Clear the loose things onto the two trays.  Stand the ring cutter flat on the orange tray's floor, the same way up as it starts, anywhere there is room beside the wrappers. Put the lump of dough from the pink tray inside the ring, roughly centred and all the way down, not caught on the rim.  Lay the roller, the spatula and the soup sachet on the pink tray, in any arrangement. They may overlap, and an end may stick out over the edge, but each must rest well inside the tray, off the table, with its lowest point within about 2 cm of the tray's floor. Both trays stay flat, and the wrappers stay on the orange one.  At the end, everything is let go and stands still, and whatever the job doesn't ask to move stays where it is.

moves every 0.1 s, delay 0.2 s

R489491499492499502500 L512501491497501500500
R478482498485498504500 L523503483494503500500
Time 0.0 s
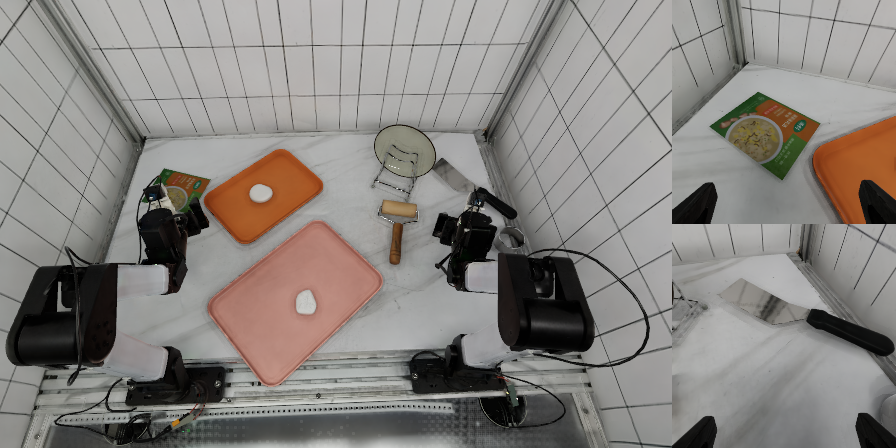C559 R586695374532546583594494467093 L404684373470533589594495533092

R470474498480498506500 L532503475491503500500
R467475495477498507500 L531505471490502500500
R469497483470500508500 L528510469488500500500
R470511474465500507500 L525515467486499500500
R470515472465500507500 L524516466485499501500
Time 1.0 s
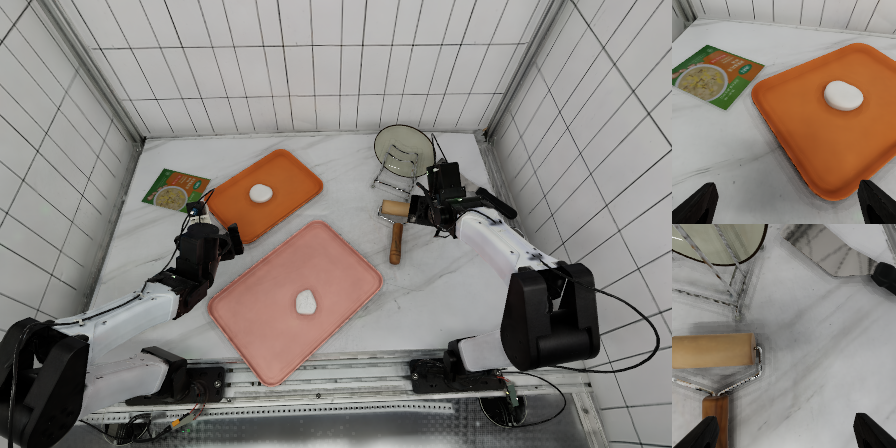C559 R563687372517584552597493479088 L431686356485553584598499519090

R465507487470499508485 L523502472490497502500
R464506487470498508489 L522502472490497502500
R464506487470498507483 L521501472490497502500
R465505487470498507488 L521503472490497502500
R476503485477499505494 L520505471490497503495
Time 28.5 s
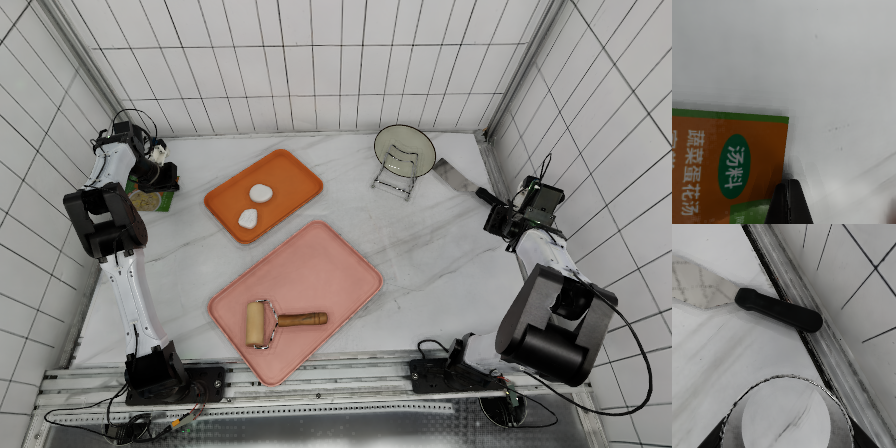C559 R607688368527575561592497462067 L384709406515595528598482509000

R458496502500492501490 L482501497
R458495502501493500490 L482501498
R458495503501493500490 L484501497
R458495502501493500490 L486500496
R459495503501493500490 L490499496
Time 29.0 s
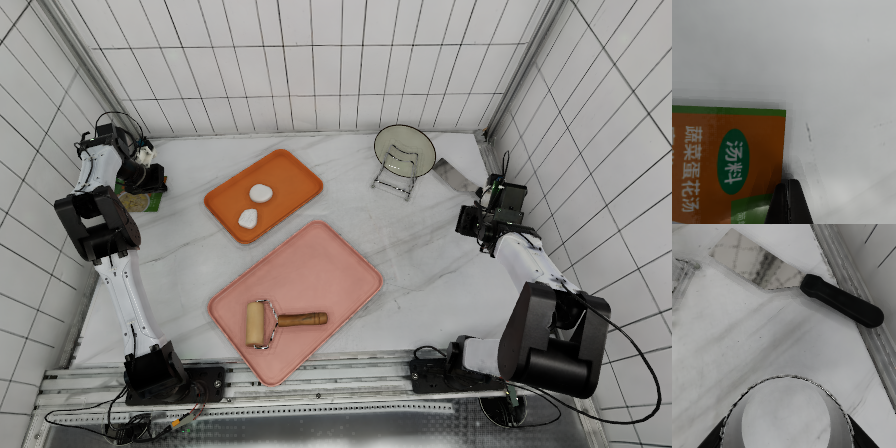C559 R588688369518576563597497476067 L376709405515594529598482509000

R459495502501493500490 L492499496
R459495502501493500490 L494499496499502500500
R460496503502493500490 L495499496
R460496503501494500490 L496494491497501507500
R460497504501494500490 L497487486495501513500
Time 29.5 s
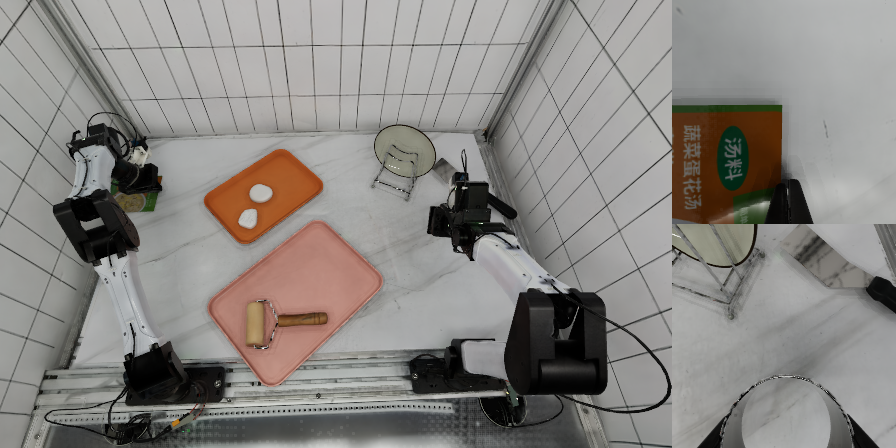C559 R569688370508576565600497491067 L373709405517594529598480508000

R460497506501493500490 L494482484494501519500
R460495508502493500490 L489478485495500523500
R459491511503493501490 L481476492498500525500
R457486514505493501490 L475475496499500526500
R457485516506493502490 L469477501500501527500
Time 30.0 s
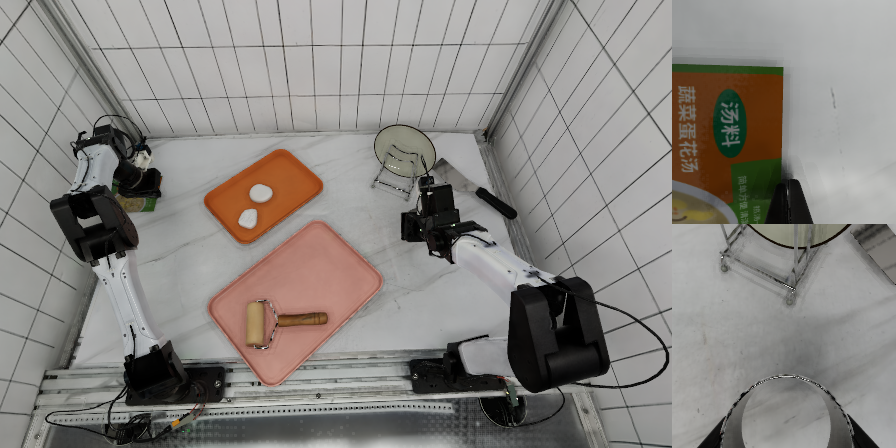C559 R551692368500578563600496505067 L374709399506598521599492508000

R457485516506493502490 L466481501501501526500
R456486516505493502490 L465482501501501526500
R455485516505493502490 L465481502501501526500
R454485516505493502490 L463482503501501527500
R454486515505493502490 L463484502500500527500
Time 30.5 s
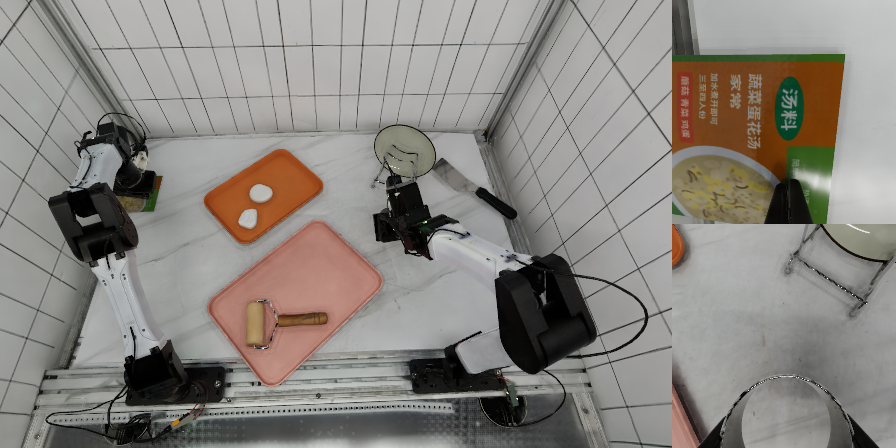C559 R534692370492578562598496519067 L365708397481597517598518507000

R454486514505493502490 L463486501500500526500
R454487514505492502490 L462488501500500526500
R453487514505492502490 L463491500500500524500
R453487514505492503490 L464495500499500522500
R452487513504492503490 L467502499499499517500
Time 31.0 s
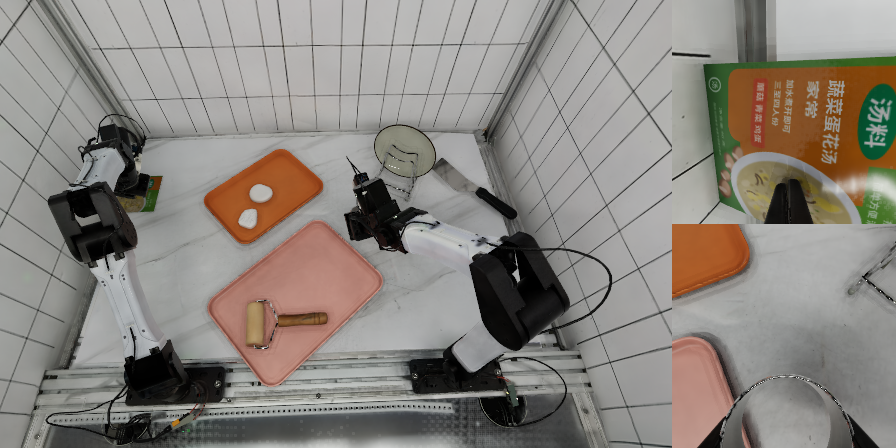C559 R516693372483578561595496531067 L354709397457589517590543505000

R452487513504491503490 L471508498499499512500
R450487512504491502490 L474515497499498508500
R450489510503490502490 L479522497499499505500
R450490508502489502490 L485523497498499503500
R451491507502488501490 L490522495497499502500
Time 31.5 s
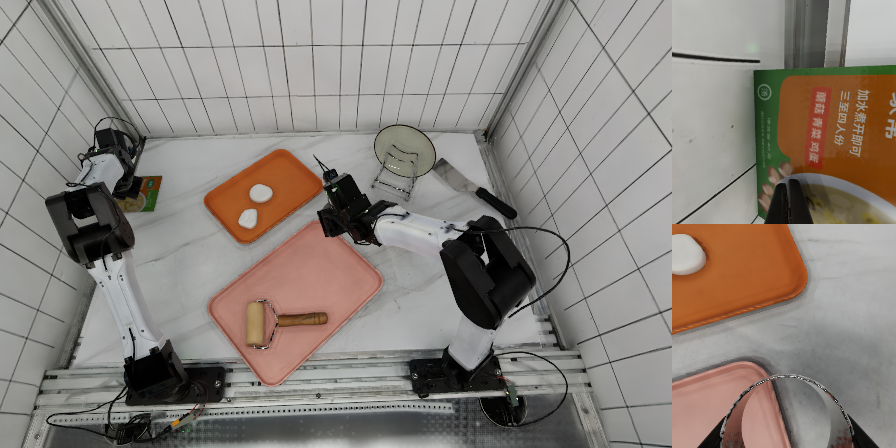C559 R498692375476576560591496542067 L345709398444581518582556505000

R452493506501488501490 L497509495497499501500
R451494504501488501490 L503494498
R453494503500488500490 L510479498
R455494502500489500490 L516466498498500502500
R465494501500491500490 L515461498
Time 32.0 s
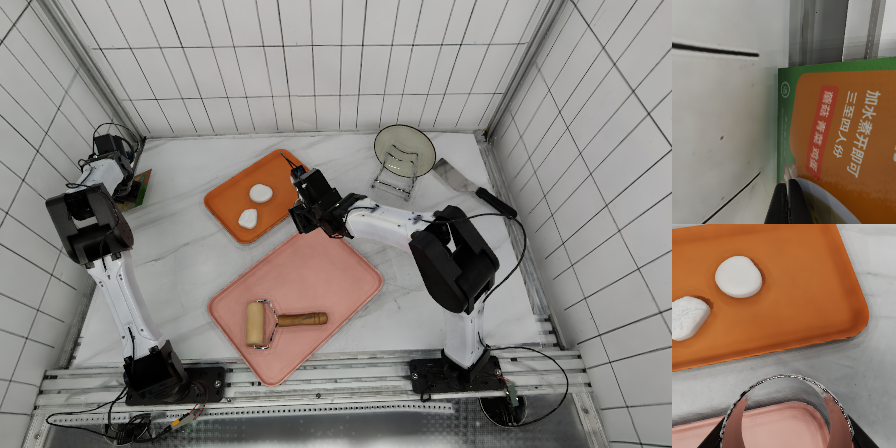C559 R479692377467575557585497553067 L342713397443580517582557505000

R466495501500491500490 L522450502500500504514
R464496501500490500490 L524441505502499506506
R467495501501491500490 L519443505503498507500
R463495500500490500490 L520448504503497510500
R459495499500489500490 L522455501502496512506
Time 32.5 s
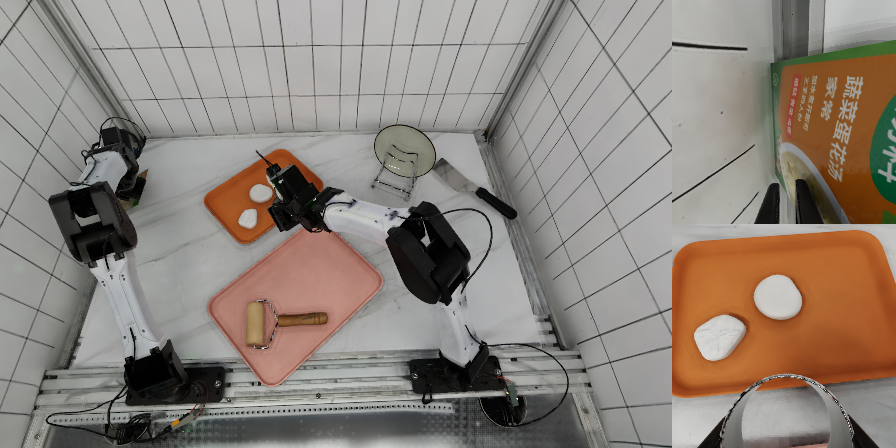C559 R466692379462575554579497561067 L349706396443581513582557501006

R453495502500487500490 L526463499501496515513
R452498500500487500490 L529466499501496517511
R467499496499490499490 L519471498501496514500
R472503495499491498490 L515474496501495515508
R475505496499491498490 L512475496501495514508
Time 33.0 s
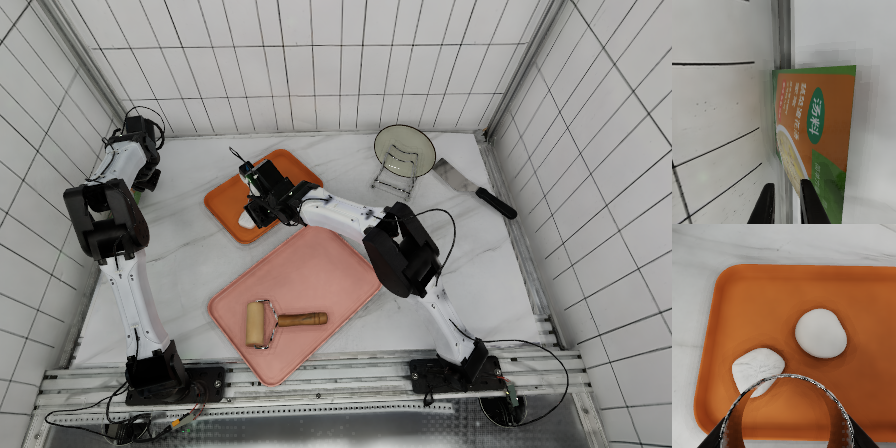C559 R450692380455574550572497570067 L360699398435575512575566500015

R473504498500492500490 L512477495501495515505
R479504496500493500490 L509480495501496512500
R485506494499494499490 L511483496501497511508
R487504496500495500490 L509484496501497510508
R488504497500496501490 L507484496501497510505
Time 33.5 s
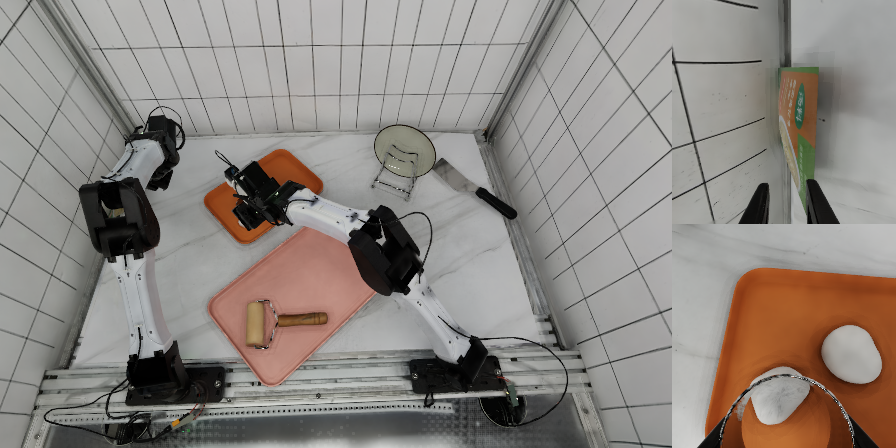C559 R442696380453575546567497574067 L366697399426567510567574500024

R489504497501496501490 L508486497501497509500
R488503497501496501490 L508487497500498509500
R487502498501496502490 L507489497500498509500
R486501498502496502490 L507490497500498509500
R486498499502497503490 L506491497499498508500
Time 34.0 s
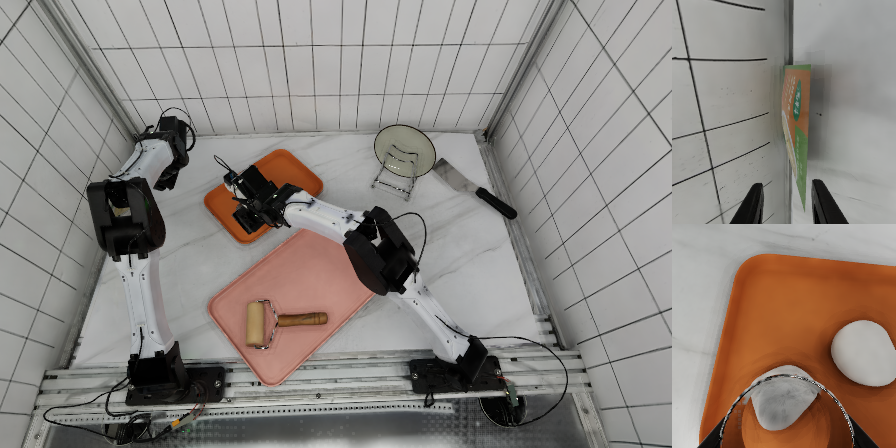C559 R441701380453577544565497576067 L369695398422562509562578501030

R486494500503497503490 L504493497499498507500
R487491500503497504490 L502494497499498506500
R488490500503497504490 L500494499500498505500
R488490500502497503490 L500494500500499505500
R489491499502497503490 L500495500500499504500
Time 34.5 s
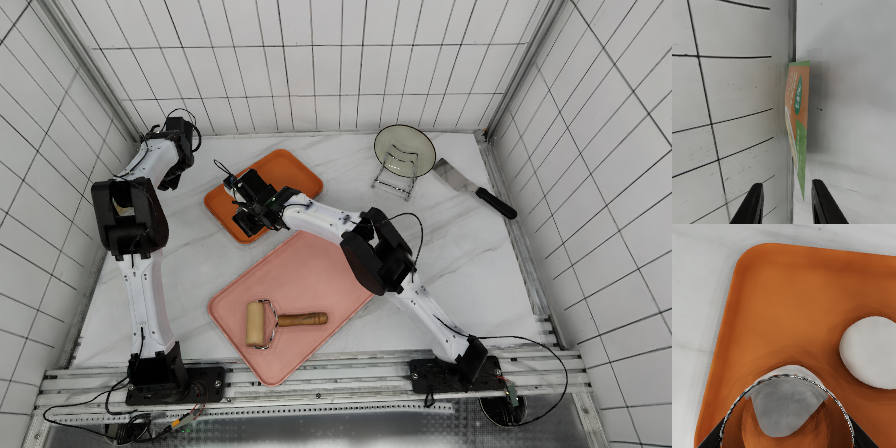C559 R441703379453577543565497576067 L371694398420559508559580501030

R490492499502497503490 L501495501500499504500
R492494498501498502490 L501496501
R494495499 L501497501
R496496500
R498499500
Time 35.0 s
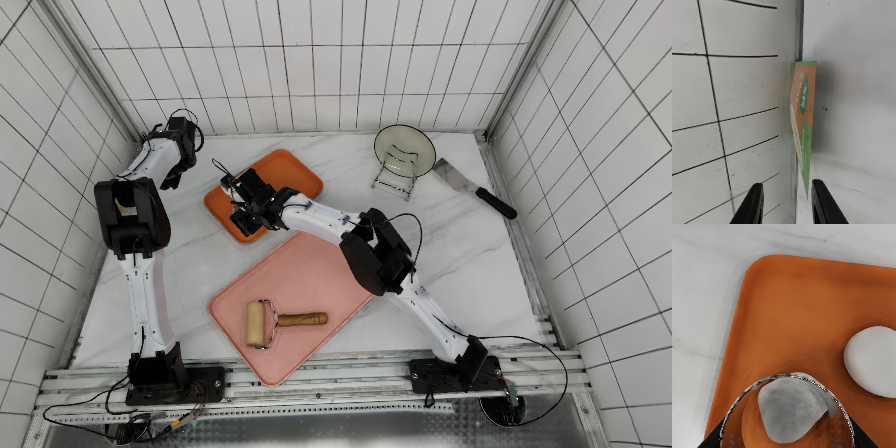C559 R439702379451576543563497577067 L371693398417556507556583502030

R501501501
R501501501
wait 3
R503502503 L495512503
R504503505 L490522506
R504503505 L491521506
R505502506 L487521506
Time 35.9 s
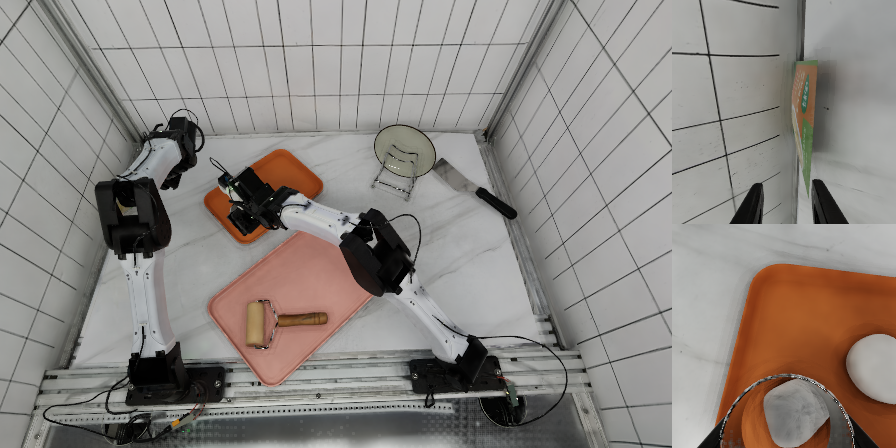C559 R437701379450575543563497578067 L371694398417555507556583502030

R506502507 L483517504
R506501507 L483513503
R506501507 L483514502
R505500507 L486514501
R505500506 L487515500
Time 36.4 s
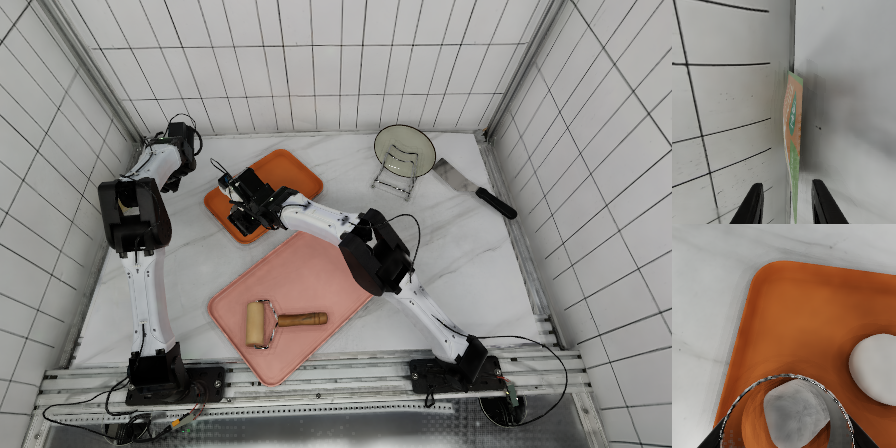C559 R437702379450575542562497579067 L367699400417555507555583503030

R504500505 L490513499
R505500504 L491512499
R503500503 L491512499
L490513499
L488514498
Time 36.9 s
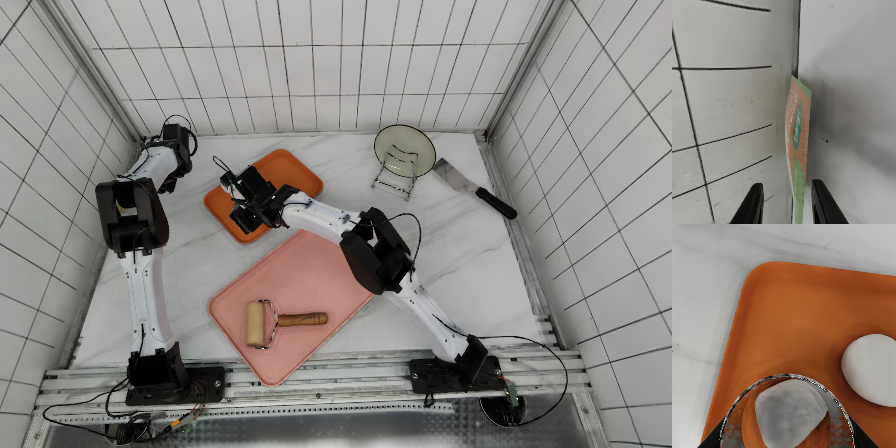C559 R438702381450575543563497578067 L363701401416554507554584503030

L490514498499501497500
L493513498499501497500
L496511499499501497500
L498510499499502497500
L498510499499501497500
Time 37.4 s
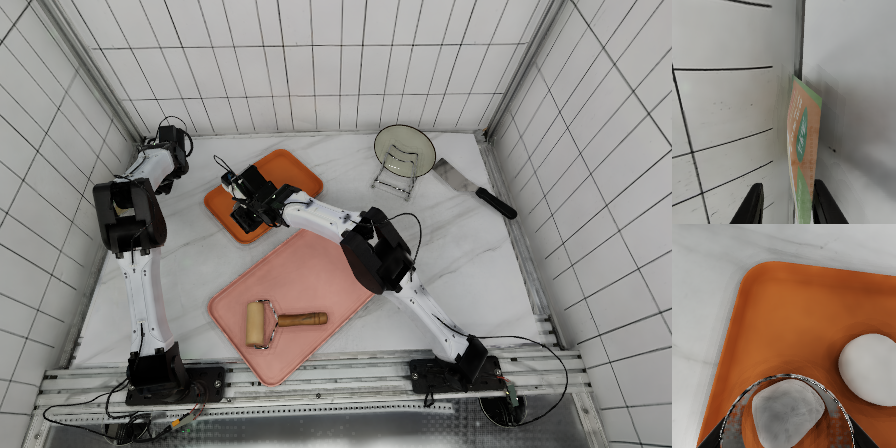C559 R439702381450575543563497578067 L361703401416554507554584503030

L498509499499501497500
L498506499
L498505499
L499504499
hold
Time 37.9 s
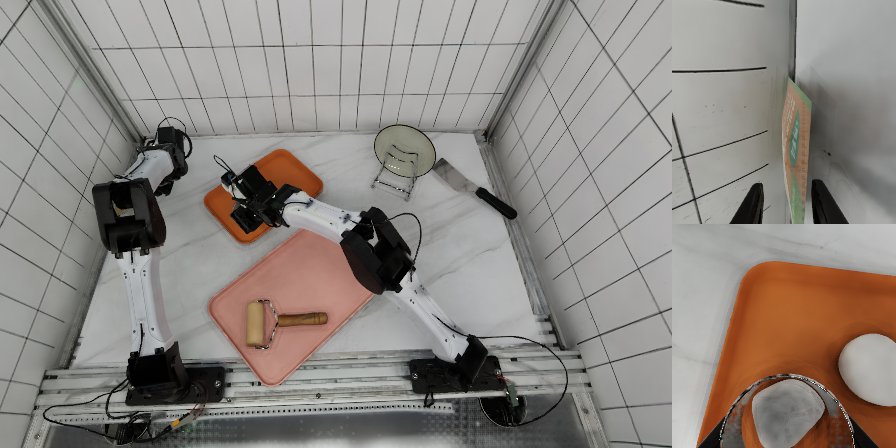C559 R439702381450575543563497578067 L360704401417555507556583502030

hold
hold
hold
R501501500 L500500499499500500470
R502501501 L500500499499500500470
R502506501 L500500499499500500489
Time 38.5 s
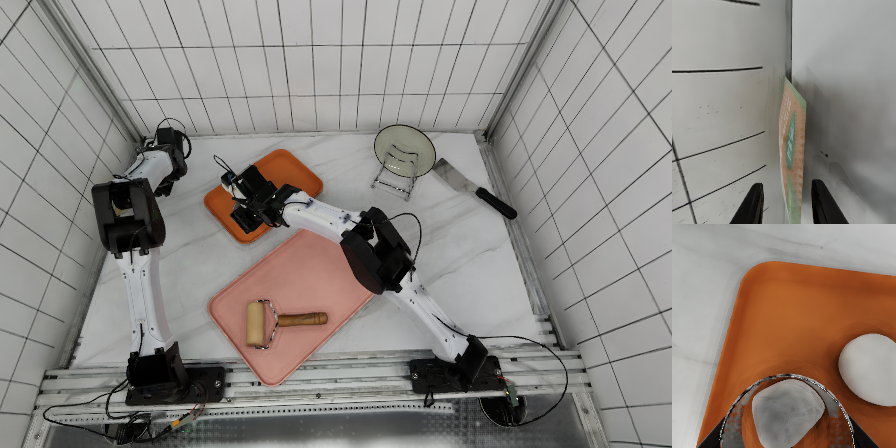C559 R439702381450575543563497578067 L360705401418556508556583502021

R501510500
R501514500
R502517500
R502519500
R502519500
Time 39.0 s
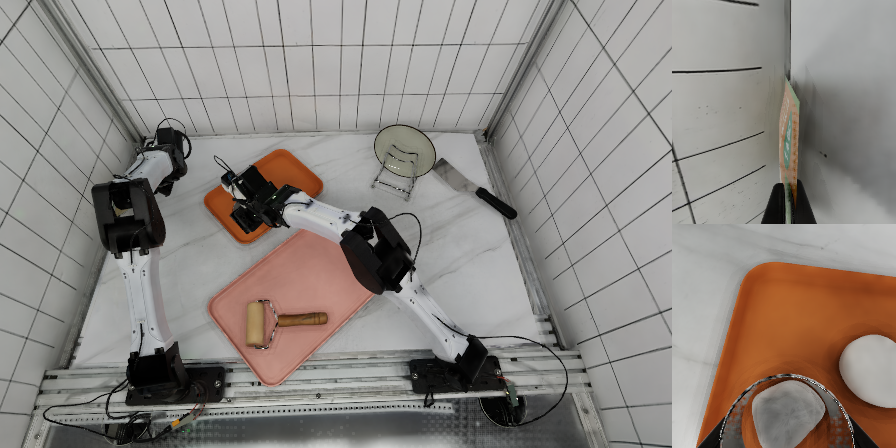C559 R439702381450575543563497578067 L360705401418556508557582502003

R501518500
R501518500
R501515500
R502515499
R503513499
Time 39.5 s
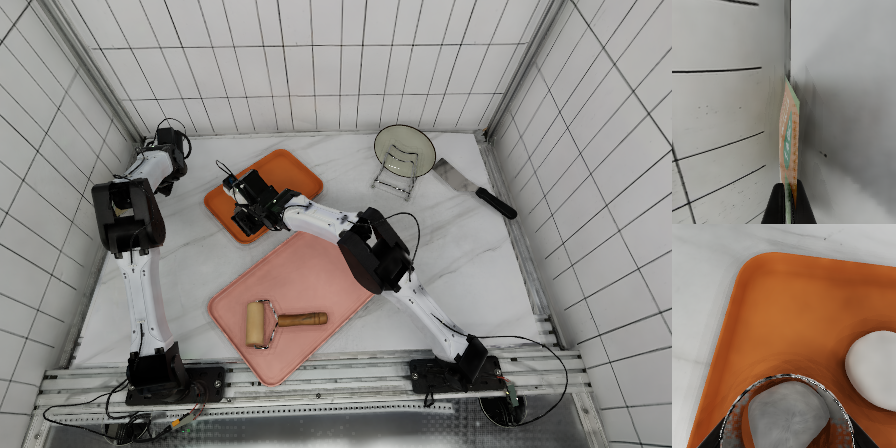C559 R438705381449575543562497578067 L360705401418556508557582502003

R503512499
R503511499
R503510499
R503509499
R503507499
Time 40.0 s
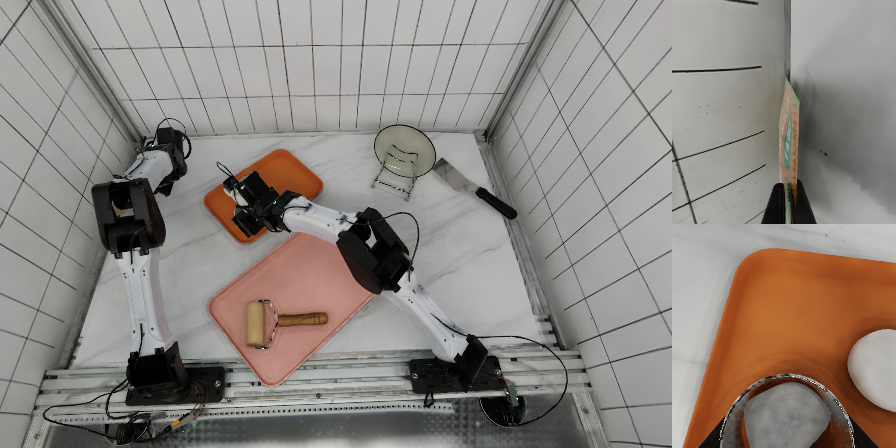C559 R438707381449575543562497578067 L360705401418557507557582502003

R502504500
R502504500
R502504500
R502504499499500499523 L503485500
R502504499499500499523 L505470500
